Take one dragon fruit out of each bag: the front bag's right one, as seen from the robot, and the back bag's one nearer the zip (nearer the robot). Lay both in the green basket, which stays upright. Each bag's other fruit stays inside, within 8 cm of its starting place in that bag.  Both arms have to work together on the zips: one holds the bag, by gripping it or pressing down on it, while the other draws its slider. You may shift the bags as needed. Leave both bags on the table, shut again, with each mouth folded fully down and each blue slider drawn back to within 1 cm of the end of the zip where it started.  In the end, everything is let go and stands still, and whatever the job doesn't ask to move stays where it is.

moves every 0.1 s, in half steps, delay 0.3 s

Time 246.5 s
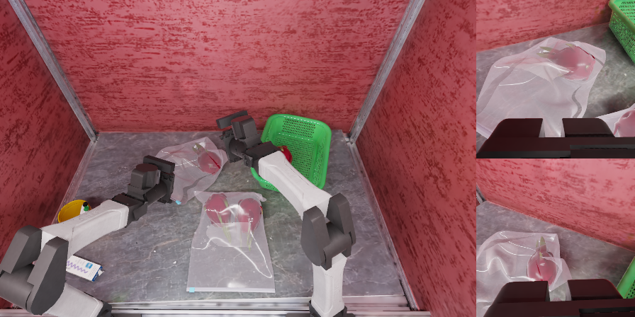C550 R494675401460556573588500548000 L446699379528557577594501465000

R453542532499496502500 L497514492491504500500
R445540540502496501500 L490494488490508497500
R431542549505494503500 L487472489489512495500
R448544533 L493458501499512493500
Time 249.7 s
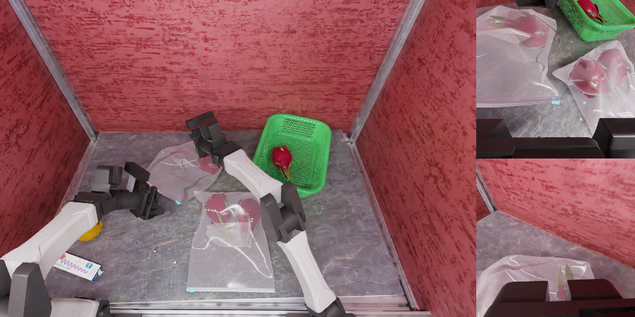C550 R465688419451547574583500555000 L440694357562565545573475436036

L501496503
hold
hold
hold
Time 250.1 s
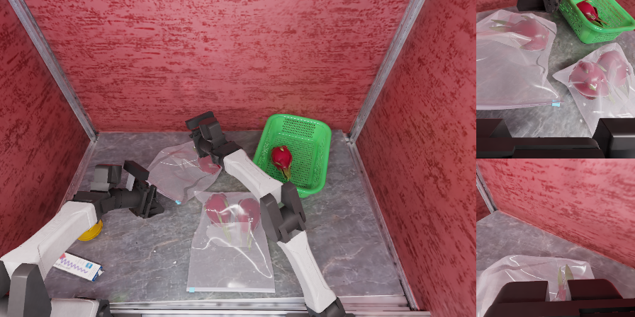C550 R465688419451547574583500555000 L440693358562564546573475436036

hold
L522514515
L540524527500498500500
L548536530
L539546517487494503500
L529548514487492503500
L522540518492492503500
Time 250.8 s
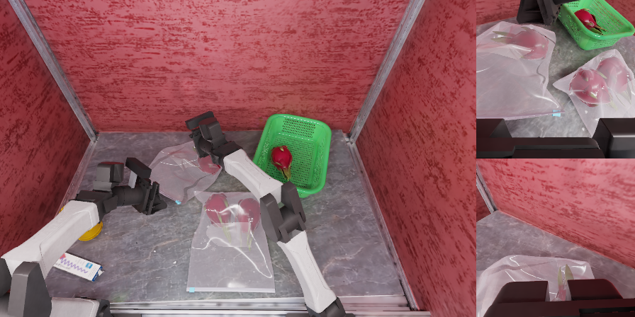C550 R465688419451547574583500555000 L444692362563560548571478433036

L522540515492494503500
L516538508489496504500
L514534507491496505500
L513530509494496504500
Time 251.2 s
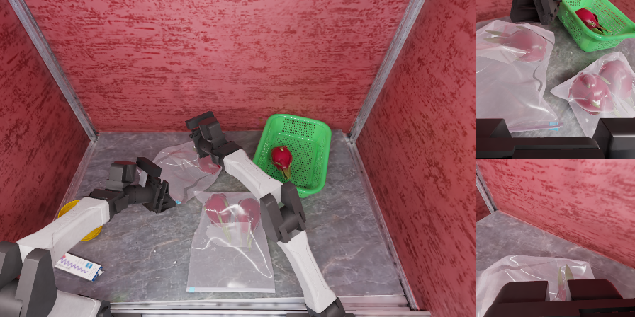C550 R465688419451547574583500555000 L448695365563561549573477435036

L515530510495496502500
L516534508492498503500
L516536508492498503500
L514532507494498504500
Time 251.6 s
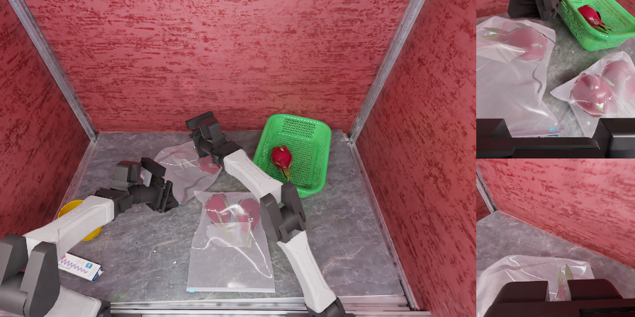C550 R465688419451547574583500555000 L449698366562562548573477436036

L512528504494498504500
L508524502494498504500
L506522501495498502500
L506524501495498502500
